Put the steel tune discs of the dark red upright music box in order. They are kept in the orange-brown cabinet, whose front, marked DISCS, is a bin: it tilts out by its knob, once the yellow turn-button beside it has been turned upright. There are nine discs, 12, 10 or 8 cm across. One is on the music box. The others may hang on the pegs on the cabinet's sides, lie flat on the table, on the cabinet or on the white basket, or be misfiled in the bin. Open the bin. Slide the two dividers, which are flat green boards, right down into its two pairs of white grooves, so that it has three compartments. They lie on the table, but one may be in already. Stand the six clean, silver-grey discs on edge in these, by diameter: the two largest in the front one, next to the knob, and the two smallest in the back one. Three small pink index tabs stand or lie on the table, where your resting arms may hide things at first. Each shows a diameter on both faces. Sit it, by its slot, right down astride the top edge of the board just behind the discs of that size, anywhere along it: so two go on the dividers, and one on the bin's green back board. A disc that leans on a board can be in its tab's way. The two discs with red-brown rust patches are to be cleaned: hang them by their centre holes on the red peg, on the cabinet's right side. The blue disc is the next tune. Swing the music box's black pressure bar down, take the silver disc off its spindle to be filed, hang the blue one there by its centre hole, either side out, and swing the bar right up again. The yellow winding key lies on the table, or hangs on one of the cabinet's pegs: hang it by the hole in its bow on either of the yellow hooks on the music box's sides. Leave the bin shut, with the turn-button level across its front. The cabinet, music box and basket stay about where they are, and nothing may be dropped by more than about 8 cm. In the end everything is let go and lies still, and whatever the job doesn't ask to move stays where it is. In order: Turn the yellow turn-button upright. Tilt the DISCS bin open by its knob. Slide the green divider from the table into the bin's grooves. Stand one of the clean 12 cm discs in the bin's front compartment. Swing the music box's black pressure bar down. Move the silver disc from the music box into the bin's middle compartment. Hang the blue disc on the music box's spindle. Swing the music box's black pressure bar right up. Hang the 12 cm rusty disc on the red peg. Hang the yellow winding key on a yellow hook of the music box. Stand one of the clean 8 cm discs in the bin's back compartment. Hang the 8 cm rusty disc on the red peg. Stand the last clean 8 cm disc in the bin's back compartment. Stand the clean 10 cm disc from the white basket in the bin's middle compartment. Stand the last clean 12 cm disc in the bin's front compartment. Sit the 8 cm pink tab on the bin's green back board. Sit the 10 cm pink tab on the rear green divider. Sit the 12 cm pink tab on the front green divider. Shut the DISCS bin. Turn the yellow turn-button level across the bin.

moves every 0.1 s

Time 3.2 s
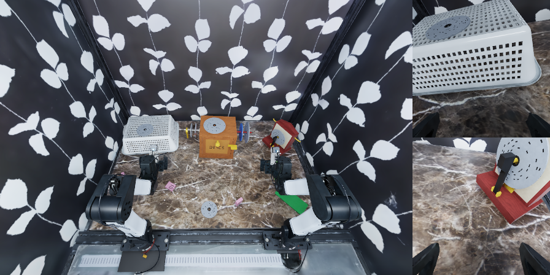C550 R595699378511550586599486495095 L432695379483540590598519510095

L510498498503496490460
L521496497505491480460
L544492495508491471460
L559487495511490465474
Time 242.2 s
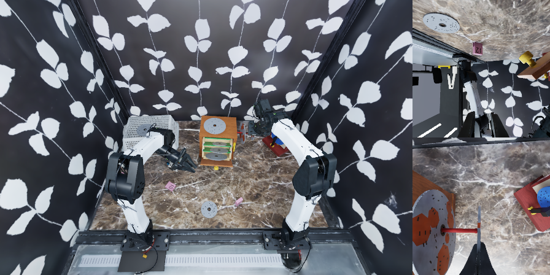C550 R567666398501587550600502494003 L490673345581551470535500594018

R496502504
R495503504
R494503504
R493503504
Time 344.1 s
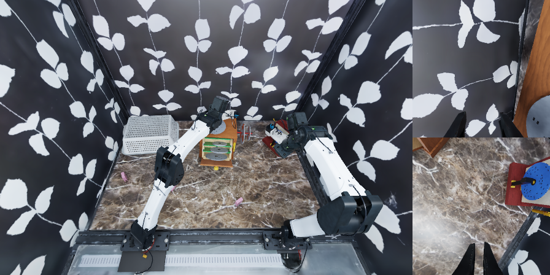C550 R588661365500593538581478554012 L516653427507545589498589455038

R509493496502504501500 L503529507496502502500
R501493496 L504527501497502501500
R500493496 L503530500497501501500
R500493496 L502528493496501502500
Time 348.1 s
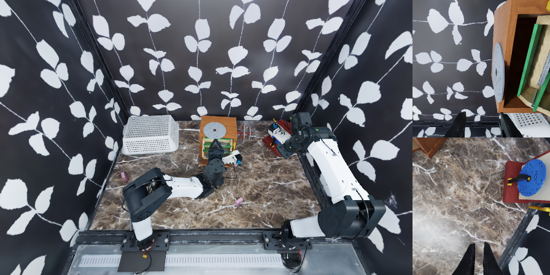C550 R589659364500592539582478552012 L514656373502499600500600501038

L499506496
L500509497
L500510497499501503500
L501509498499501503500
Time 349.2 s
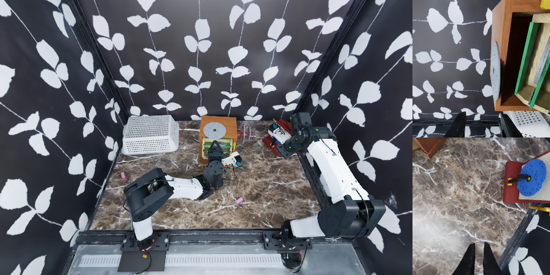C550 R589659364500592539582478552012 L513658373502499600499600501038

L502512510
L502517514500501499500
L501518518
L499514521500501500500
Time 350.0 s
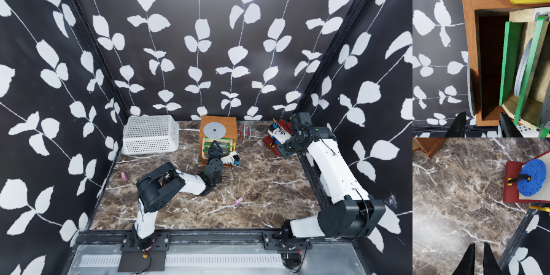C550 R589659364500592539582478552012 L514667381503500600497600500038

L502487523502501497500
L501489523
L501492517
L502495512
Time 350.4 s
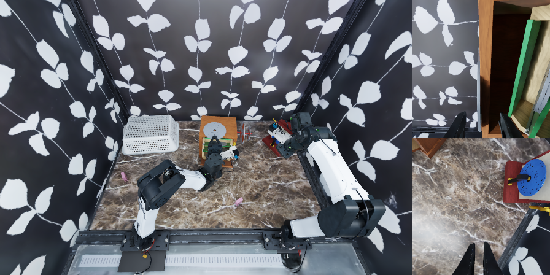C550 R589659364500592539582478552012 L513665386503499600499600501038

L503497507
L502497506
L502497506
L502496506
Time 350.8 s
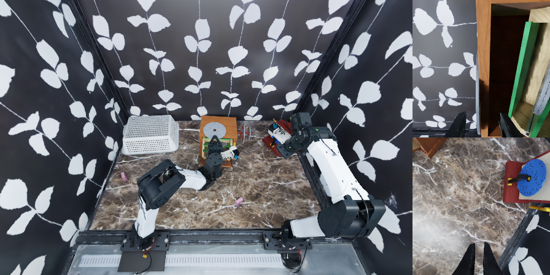C550 R589659364500592539582478552012 L514665386504499600499600501038

L501497505
L500498504
L499500502
hold
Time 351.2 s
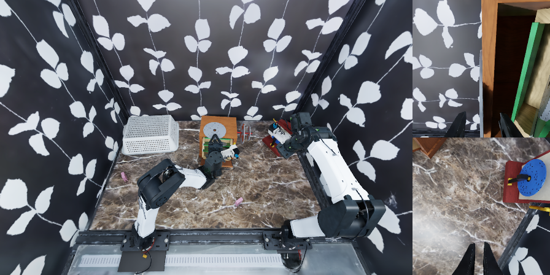C550 R589659364500592539582478552012 L514664388504499600499600501038

hold
hold
hold
L500500500500499499462
L500500500500499499462
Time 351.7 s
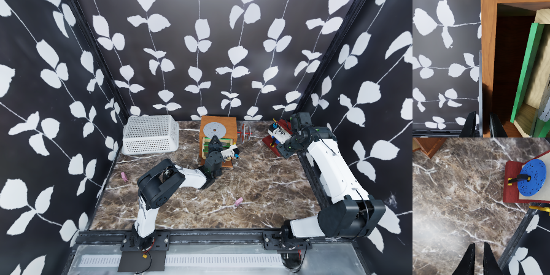C550 R589659364500592539582478552012 L514664388504499600500600501010

L500499500500499500484
L499504499
L499502499
L499501499
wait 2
L499502499
L499503499
L498499499
L497496499499498501498
L496493491497498502498
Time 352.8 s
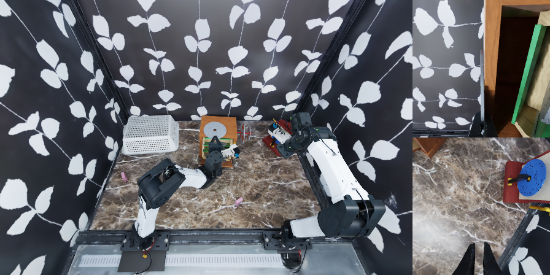C550 R589659364500592539582478552012 L514664388504499600499600501003

L496491483496498503498
L495485469493499502498
L497479457491501501498
L497477455489503500498
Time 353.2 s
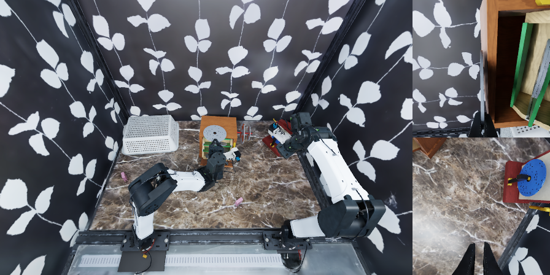C550 R589659364500592539582478552012 L515661379504506600496600494003

L495477459488503498498
L492484464487502499498
L492489466486501500498
L495488466485502499498
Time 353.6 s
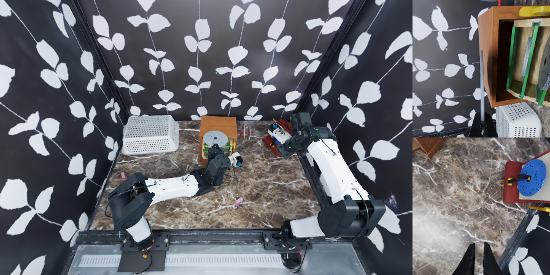C550 R589659364500592539582478552012 L514656368507519598495598481003

L496483466486503497498
L495483468485503496498
L496486470484504496498
L498493472482505496498
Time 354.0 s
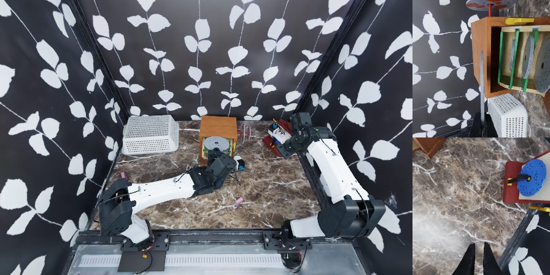C550 R589659364500592539582478552012 L514652359511533594496594467003

L498499472481506497498
L500504472478508496498
L502506473476509495498
L501512480475509494498
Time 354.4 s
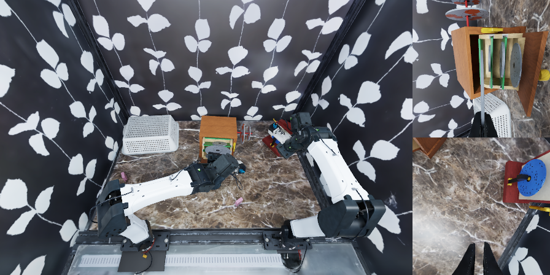C550 R589659364500592539582478552012 L515655353517552584494586449003

L499518488474508495498
L497520495477505496498
L497517500482503497498
L502510498488503497498
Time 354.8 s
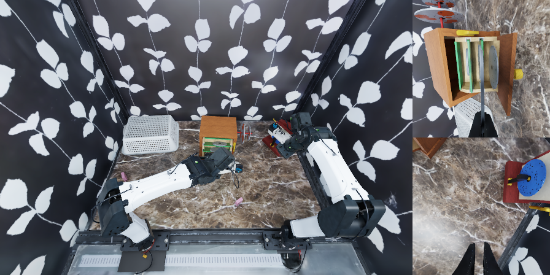C550 R589659364500592539582478552012 L514662352520568571493573432003

L503504497493503497498
L503497497497502496498
L503493499499501496498
L502492500500500496498
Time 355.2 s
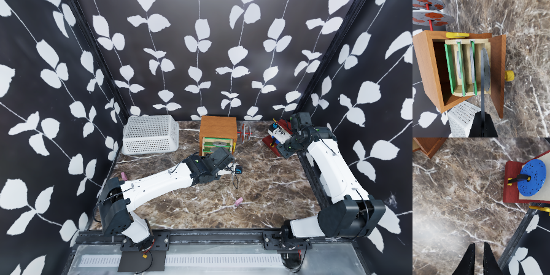C550 R589659364500592539582478552012 L514664351522571567492570429003

L502492501500500497498
L501492501
L501492501
L500495501
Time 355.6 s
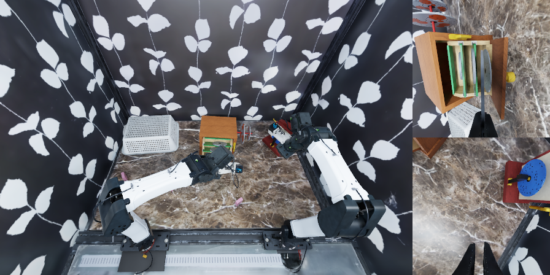C550 R589659364500592539582478552012 L515663351523571567493570428003

L499497500
L499497500
L499497500
L499497500
L500497500
L500498500
hold
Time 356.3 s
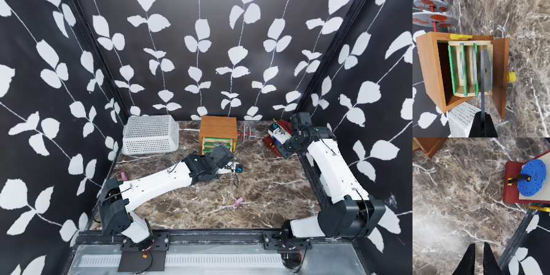C550 R589659364500592539582478552012 L515662351524571567494570429003

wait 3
L500502501
L500504502501500499498
L500507503
L500511504
L500516506
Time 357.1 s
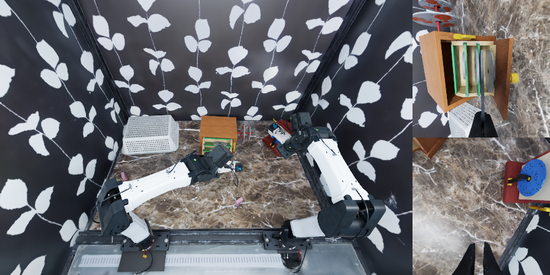C550 R589659364500592539582478552012 L514662352524569568496571429003

L500519508
L501520510
L503522511
L504525511499502502498
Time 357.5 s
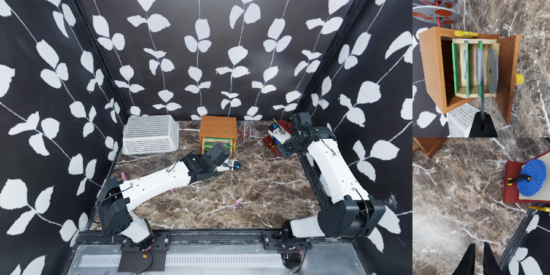C550 R589659364500592539582478552012 L514663355525568569498571430003

L505527512499503503498
L504530512498503503498
L502533514498501504498
L499537517498500505498
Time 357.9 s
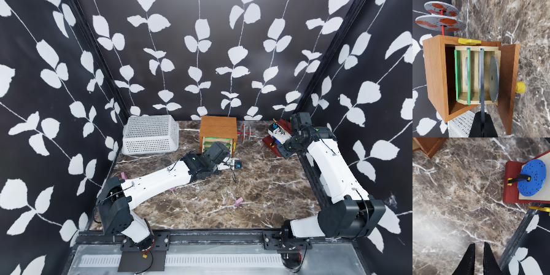C550 R589659364500592539582478552012 L516663357530566569498572431003

L497541518498499507498
L495548520497499508498
L496554520495500509498
L495560519494500511498
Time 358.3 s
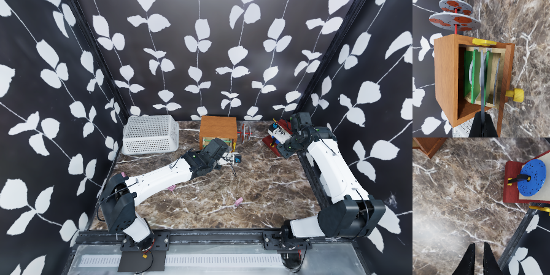C550 R589659364500592539582478552012 L517662365531560573503577436003

L493566517491501512498
L493568511490502513498
L497548509493502508498
L499540503494503506498
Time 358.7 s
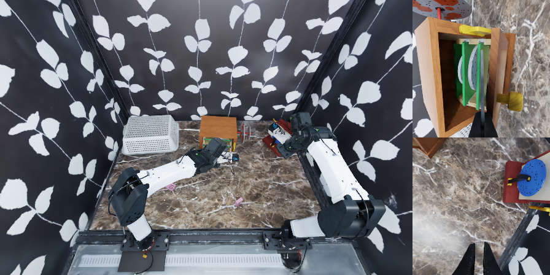C550 R589659364500592539582478552012 L515671370526564572500575434003

L499543505493502507498
L499544502492502507498
L499545501492502507498
L499545500492502507498
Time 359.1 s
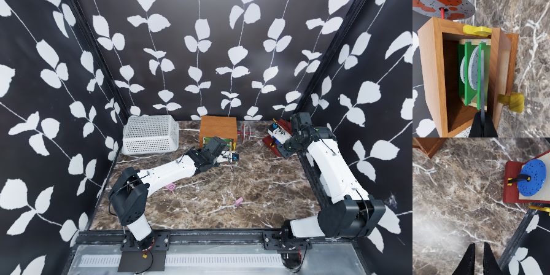C550 R589659364500592539582478552012 L515671371526563573500576434003

L499545500492502507498
L499545500492502507498
L499546500492502507498
L499545500492502507498
L499545500492502507498
L499545500492502507498
L499545500492502507498
L499546500492502507498
L499546500492502507498
L499546500492502507498
L500500500500500500498
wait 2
L500502500
L500499495
L499496490499500501498
L499492487
L498489485
L499487484
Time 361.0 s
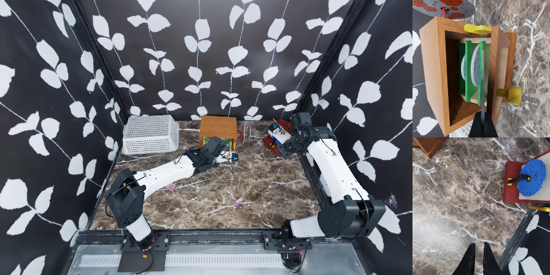C550 R589659364500592539582478552012 L514668369526564572500575434003

L500487483
L500487484
L499488485
L499488485
